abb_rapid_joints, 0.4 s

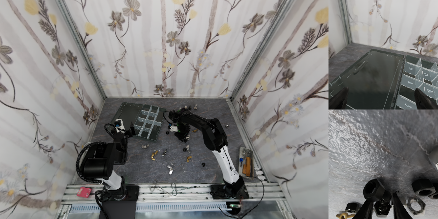R joints 35 137 110 -77 4 -16, 334 -79 19, -16 -19 -97, 78 -63 0, 25. L joints 1 91 14 68 -6 -8, 377 323 132, 98 10 -16, 12 -98 12, 93. Camera -125 80 907, 63 -2 -77, -1 -100 2
T_ROB_R: MoveAbsJ [35.1,136.7,109.9,-76.5,3.6,-15.5], vmax, fine, tool0;
T_ROB_R: g_MoveTo 25.4;
T_ROB_L: MoveAbsJ [1.4,91.5,14.1,68.0,-6.5,-8.3], vmax, fine, tool0;
T_ROB_L: g_MoveTo 93.4;

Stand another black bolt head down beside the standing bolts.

T_ROB_R: MoveAbsJ [35.1,136.5,110.2,-77.1,3.5,-15.5], vmax, fine, tool0;
T_ROB_R: g_MoveTo 0.0;
